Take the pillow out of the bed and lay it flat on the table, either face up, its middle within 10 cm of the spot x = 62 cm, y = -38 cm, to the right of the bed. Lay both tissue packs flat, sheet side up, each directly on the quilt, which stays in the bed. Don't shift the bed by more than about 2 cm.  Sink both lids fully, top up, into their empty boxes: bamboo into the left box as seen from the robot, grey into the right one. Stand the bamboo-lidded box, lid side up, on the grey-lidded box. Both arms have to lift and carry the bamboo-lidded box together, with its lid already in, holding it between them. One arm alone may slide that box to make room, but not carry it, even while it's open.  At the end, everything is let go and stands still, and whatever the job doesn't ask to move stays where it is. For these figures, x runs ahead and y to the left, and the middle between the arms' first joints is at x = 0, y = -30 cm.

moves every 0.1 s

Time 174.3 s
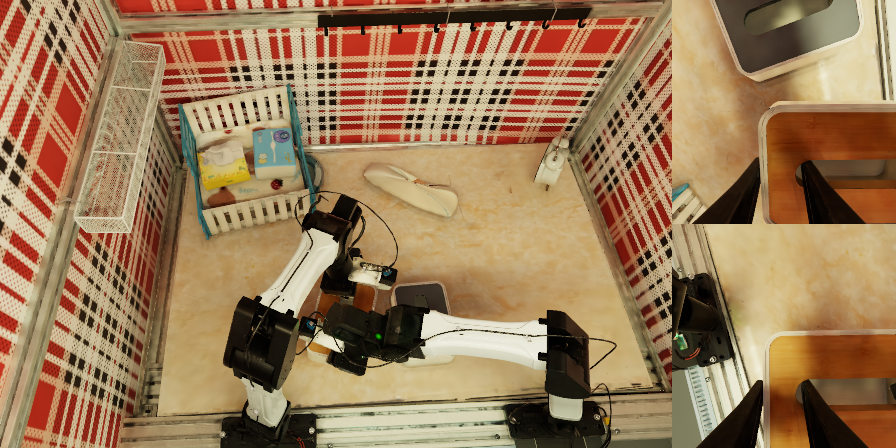C559 R500747321453587513523498597038 L511747355528596495477502403038

R535481502498492500500 L528483505500491501500
R540491502498491500500 L532493505499490502500
R544500503497490499500 L535503506498490503500
R544504505497490499500 L536507508498490503500
R530505505498493499500 L524508508499492503500
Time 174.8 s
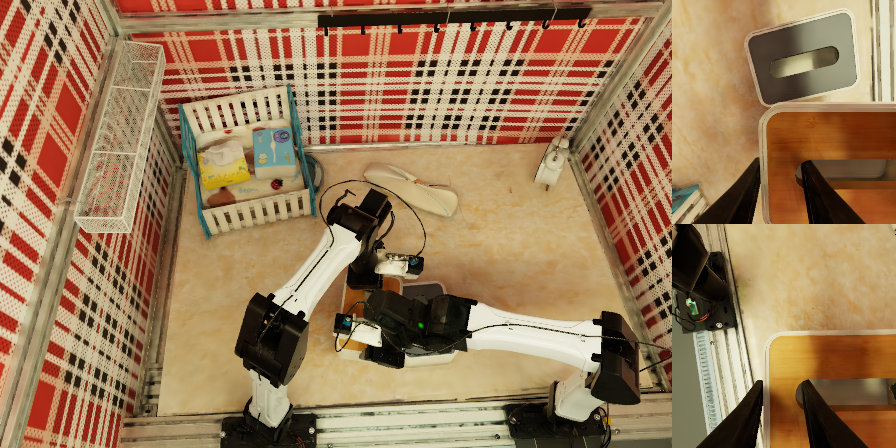C559 R516741321451587508514498599038 L524742357530595497487501401038

R530506506498492499500 L524507508500492504500
R533506506499492499500 L526507508500491504500
R528506506499493499500 L523507508501493504500
R531506505499493498500 L525507507501492504500
R533506505499492499500 L527507507501491505500
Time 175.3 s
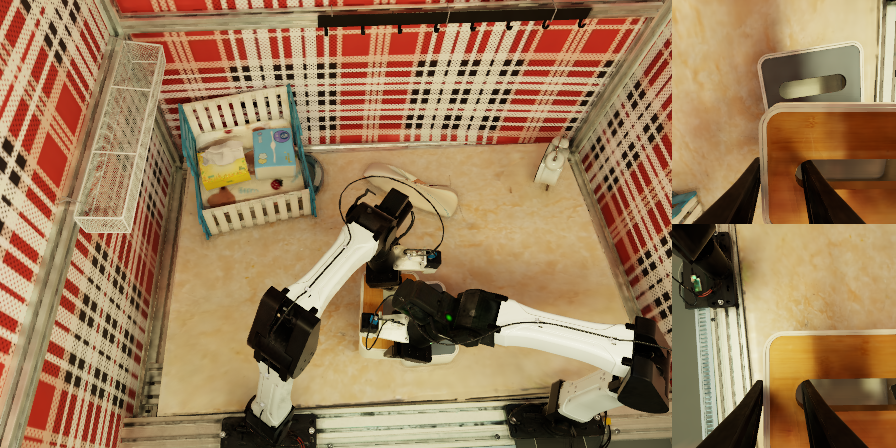C559 R528741323450587504506499600038 L533742358530595499495501400038

R528507505499493498500 L523507507501493505500
R531507504498493498500 L525508506500492504500
R529508504498492498500 L522509505500492505500
R527509503498493498500 L522509505500492505500
R526510502498494498500 L521511504500493504500
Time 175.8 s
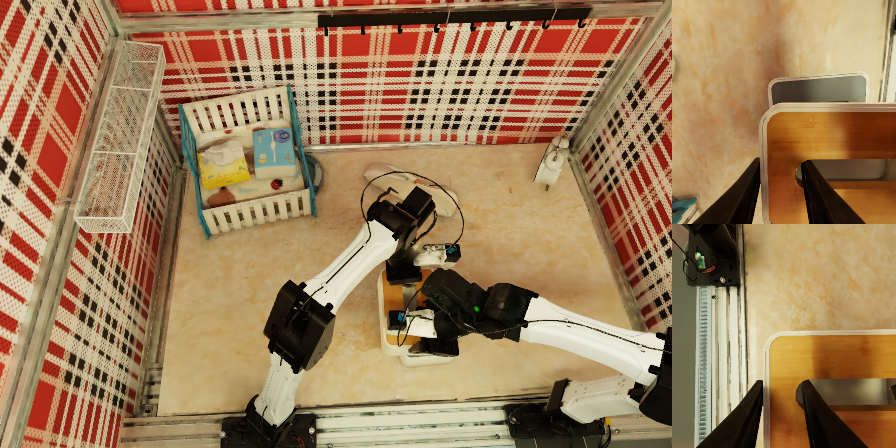C559 R540741324449586501499499600038 L542742360530595501501501400038

R521511502498494498500 L517512503500494505500
R519512502498494498500 L516513503501494505500
R515512502498496497500 L513512503501495504500
R512512501498496497500 L511512502501496504500
R511512501498497497500 L510512503501496504500
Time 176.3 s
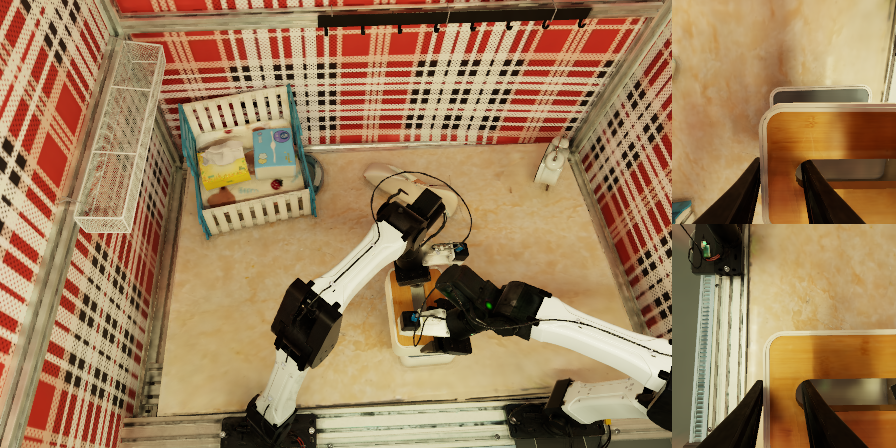C559 R545742325449586498495499600038 L546743361530595502506500400038

R512512502498497497500 L512512503501496504500
R513512502498497497500 L513512503501496504500
R513512501499497497500 L512512503501496504500
R512512501499497497500 L512512502501496504500
R509511501498497497500 L509512502501497504500
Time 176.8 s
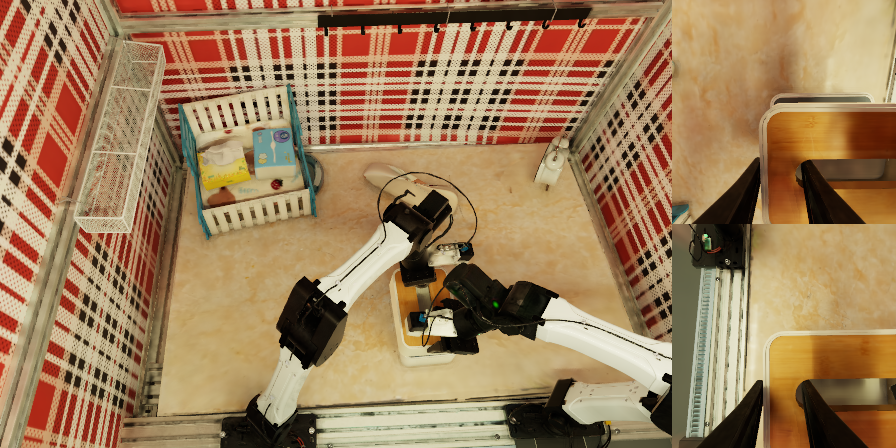C559 R548743325448586497493499600038 L549744361529596502508500400038

R507510501498498496500 L507511502501497504500
R505510501498498496500 L506510502501498504500
R504510501498498496500 L505510502501498504500
R504510501498498496500 L505510502501498504500
R504509500498498497500 L505510502501498504500
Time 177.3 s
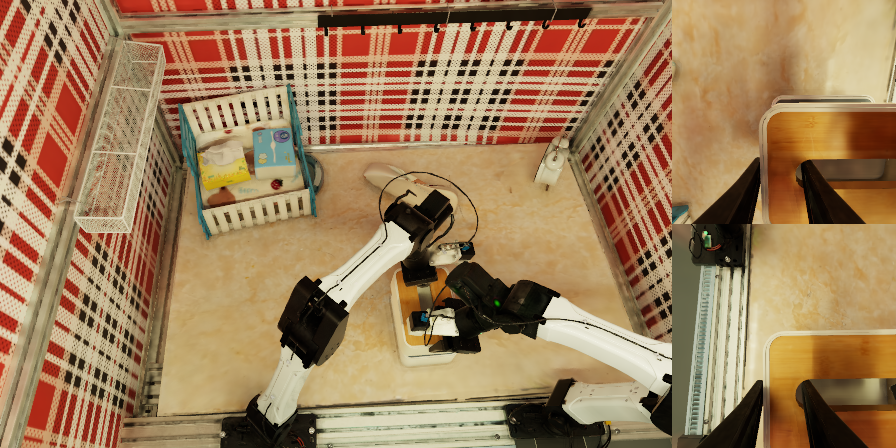C559 R549743325449586497493499600038 L549745361530595502508500400038

R503509500498499497500 L504510501501498504500
R501508499498499497500 L502509500501498504500
R499506499 L501507500501498503500
R498503500 L500503501
R498500500
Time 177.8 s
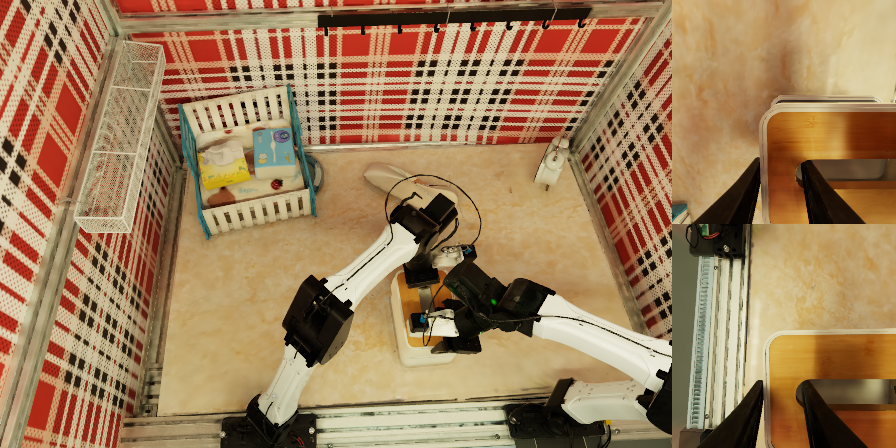C559 R550746325452588495491501600037 L550747361526597503509501400038

R498499500
R498499500
R498499500
R498499500
R498499500
R498499501
R498499501
R498499501
R498499501
R500504502 L502505500
R502509502 L504510501
R502510501 L504511501
R502508501 L504509501
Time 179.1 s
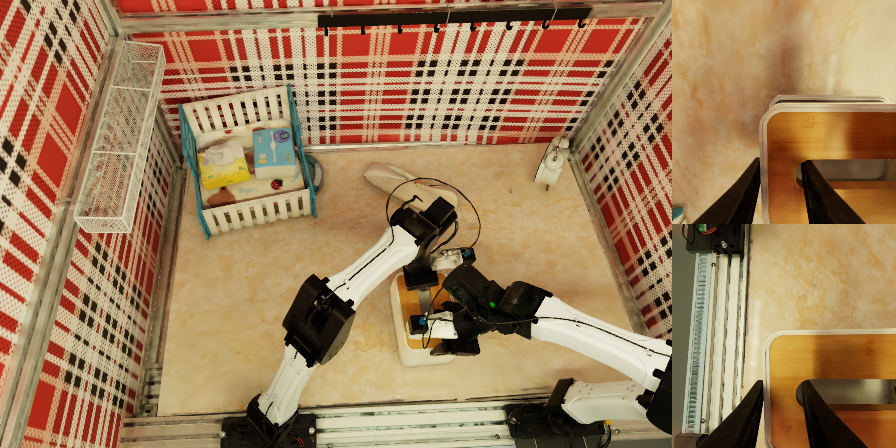C559 R551749325452587495491501600037 L550750361525597503509501400038

R502506502 L504507502
R502506502 L504506502
R502505502 L504506501
R502505502 L503506501
R502506501 L503506502
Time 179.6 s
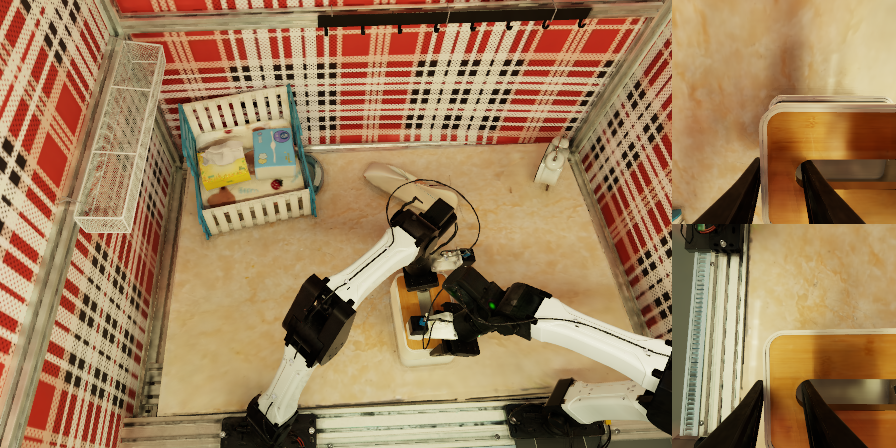C559 R551749325451587495492501600037 L550751361525597503509501400038

R502506502 L503507501
R502506502501500500518 L503506501500500499517
R502506502501500500518 L503507501500500499517
R504506500500500499511 L502505502501500500511
R507506496498499497500 L499503507
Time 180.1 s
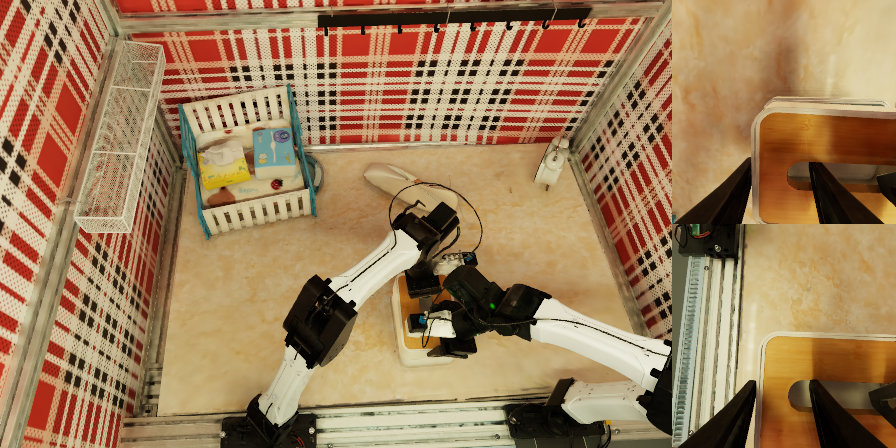C559 R549750327448586498492498600054 L551752359526597502509500400054

R507504494498499496500 L499503507
R506504494498499496500 L499502507
R506503494498499497500 L498501507
R506501495498500497500 L498501506
R507495497498500497500 L496494504
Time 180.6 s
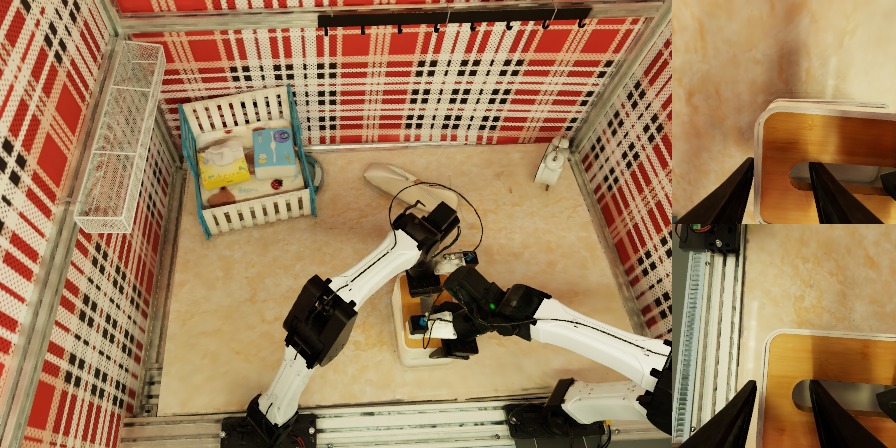C559 R550751326450586496491499600054 L552752360527596503509501400054

R508488498 L494487504
R511476499 L491476503
R514467500 L489466503
R510462499 L489465500
R507462497 L488468498498500503500
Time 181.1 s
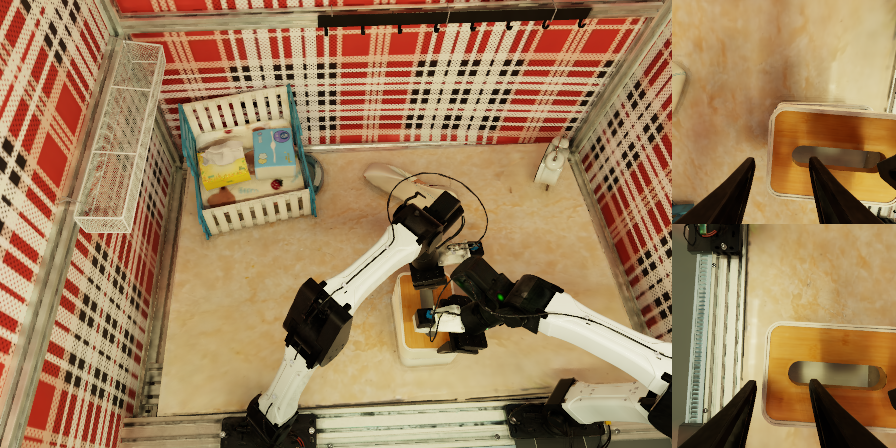C559 R553743327452587496492500600054 L553741361530595506509504400054

R512468495 L479476497497500505500
R519473496 L471483496496500506500
R541479497501500504500 L448492496498500503500
R557482497503499508500 L430493496502500499500
R569486495505498511500 L419487495507501495500
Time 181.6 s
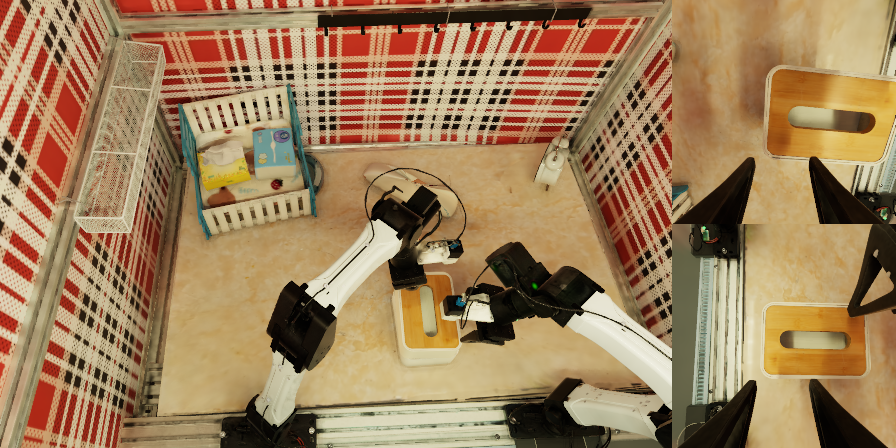C559 R567734330448585502498496600054 L538739359527596502512499401054

R570491490504494511500 L424475501513502490500
R542496486502491508500 L455477504513504491500
R515498483500488506500 L480487504509505495500
R496499481498487505500 L498496503504505498500
R496498486498492504500 L500501500501504500500
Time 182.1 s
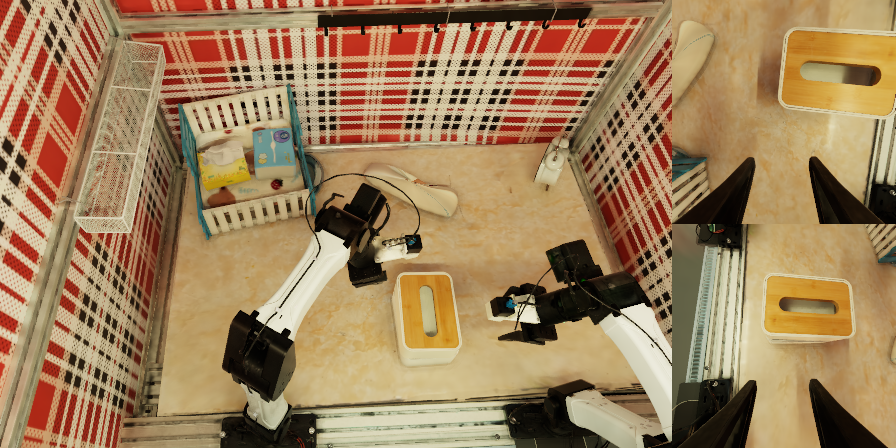C559 R582733330442581505495490599054 L523733360537592513512509401054

R497498490498496503500 L498501498500503501500
R497499491497497502500 L496502498
R498499493497499501500 L496502498
R499499496 L496502498
R500499498 L497501498
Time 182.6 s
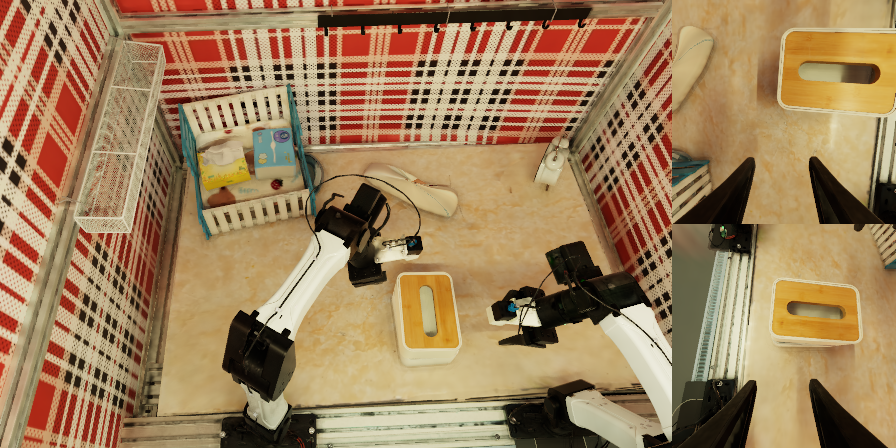C559 R581733328440580501492492599054 L523733360537592513509510401054

L497501498
L498501498
hold
hold
hold
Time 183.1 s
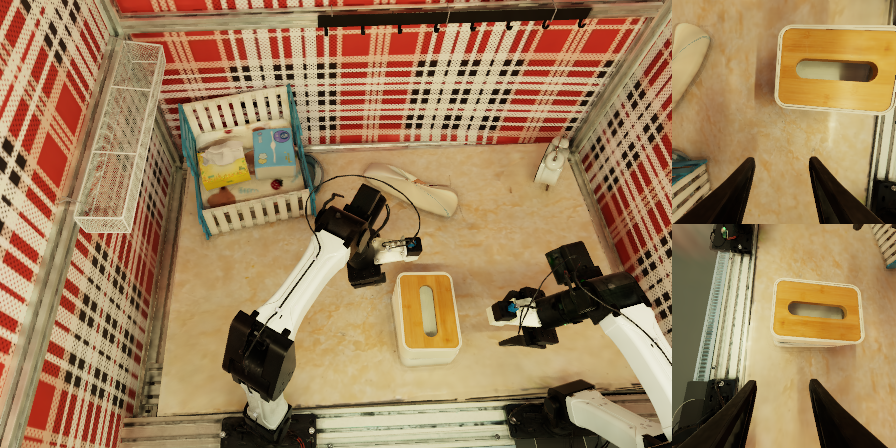C559 R581733328440580501492493599054 L523733360536592512509509401054

hold
hold
hold
hold
hold
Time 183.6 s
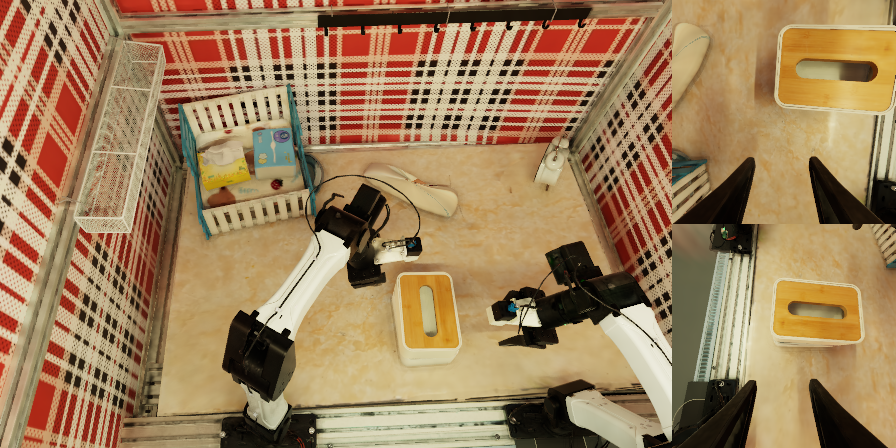C559 R581733328440580501492493599054 L523733360536592512509509401054

hold
hold
hold
hold
hold
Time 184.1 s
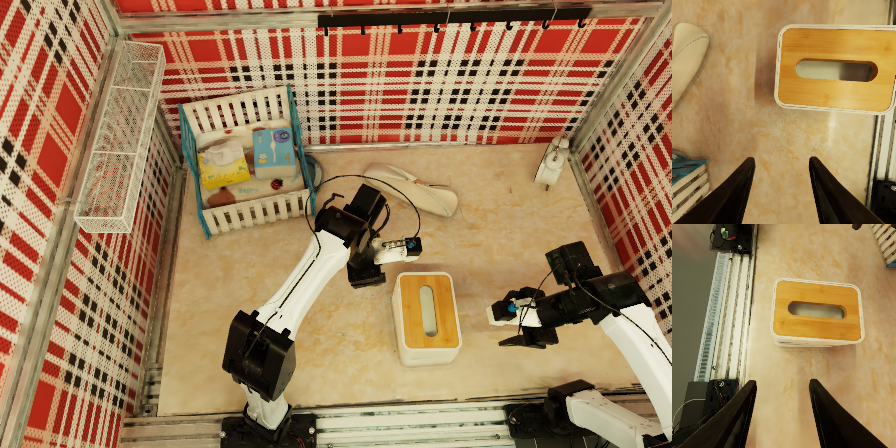C559 R581733328440580501492493599054 L523733360536592512509509401054

done
